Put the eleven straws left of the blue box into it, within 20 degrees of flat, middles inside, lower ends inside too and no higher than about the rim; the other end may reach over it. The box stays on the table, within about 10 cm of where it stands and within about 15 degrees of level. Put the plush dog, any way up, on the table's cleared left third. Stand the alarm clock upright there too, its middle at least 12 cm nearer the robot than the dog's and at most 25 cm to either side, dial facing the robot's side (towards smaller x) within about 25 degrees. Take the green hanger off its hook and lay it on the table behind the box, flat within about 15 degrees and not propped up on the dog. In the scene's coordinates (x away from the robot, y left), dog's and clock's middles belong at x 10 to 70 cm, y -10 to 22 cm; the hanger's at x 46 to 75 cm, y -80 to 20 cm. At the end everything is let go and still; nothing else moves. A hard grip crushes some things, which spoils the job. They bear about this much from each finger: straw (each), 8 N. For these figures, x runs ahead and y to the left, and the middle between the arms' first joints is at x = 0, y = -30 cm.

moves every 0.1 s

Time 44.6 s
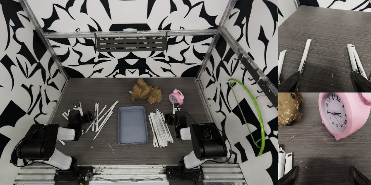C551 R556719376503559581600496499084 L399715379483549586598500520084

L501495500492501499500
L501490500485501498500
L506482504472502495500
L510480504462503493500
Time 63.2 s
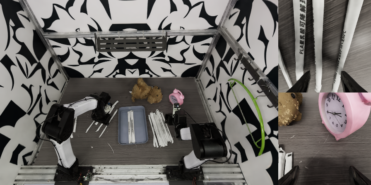C551 R556719376503559581600496499084 L435723361498600497592501461050

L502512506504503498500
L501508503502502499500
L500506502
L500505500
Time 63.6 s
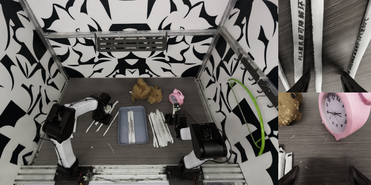C551 R556719376503559581600496499084 L436724361499600498592501461050

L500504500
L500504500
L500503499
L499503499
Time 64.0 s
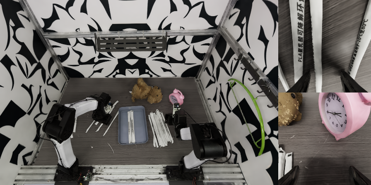C551 R556719376503559581600496499084 L436725362499600499592501460050

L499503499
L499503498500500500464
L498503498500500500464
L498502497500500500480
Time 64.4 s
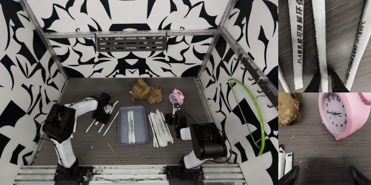C551 R556719376503559581600496499084 L436725362500600500591500459016

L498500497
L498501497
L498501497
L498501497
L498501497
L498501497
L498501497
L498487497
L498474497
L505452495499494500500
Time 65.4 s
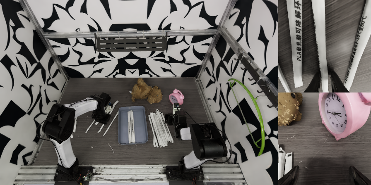C551 R556719376503559581600496499084 L436723361499600498591500459015

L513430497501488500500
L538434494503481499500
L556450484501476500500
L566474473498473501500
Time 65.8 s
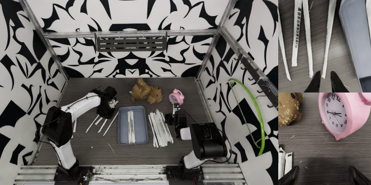C551 R556719376503559581600496499084 L450707360501600502595500469015

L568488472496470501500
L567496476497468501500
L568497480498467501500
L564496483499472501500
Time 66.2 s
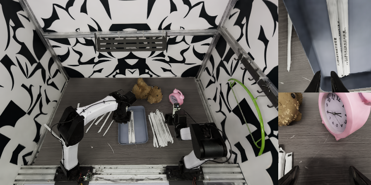C551 R556719376503559581600496499084 L474707352499600500600501490015

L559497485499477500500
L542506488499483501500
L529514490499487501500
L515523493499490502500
